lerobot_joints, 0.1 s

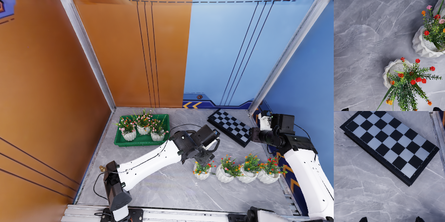R joints -8 73 73 -48 -1 -1, 346 -351 259, 66 -8 -75, -13 -99 0, 44. L joints -59 103 105 -60 -4 -5, 241 -70 246, 33 -40 -85, -79 -61 -2, 75. Camera -65 74 852, 68 4 -73, 4 -100 -1
{"right_j1.pos": -7.6, "right_j2.pos": 73.4, "right_j3.pos": 73.3, "right_j4.pos": -48.3, "right_j5.pos": -0.6, "right_j6.pos": -0.7, "right_grip.pos": 46, "left_j1.pos": -59.1, "left_j2.pos": 102.7, "left_j3.pos": 104.9, "left_j4.pos": -60.4, "left_j5.pos": -3.9, "left_j6.pos": -4.9, "left_grip.pos": 79}

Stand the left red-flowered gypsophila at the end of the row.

{"right_j1.pos": -7.6, "right_j2.pos": 73.4, "right_j3.pos": 73.3, "right_j4.pos": -48.3, "right_j5.pos": -0.6, "right_j6.pos": -0.7, "right_grip.pos": 46, "left_j1.pos": -58.0, "left_j2.pos": 98.9, "left_j3.pos": 102.2, "left_j4.pos": -59.0, "left_j5.pos": -3.4, "left_j6.pos": -5.6, "left_grip.pos": 80}
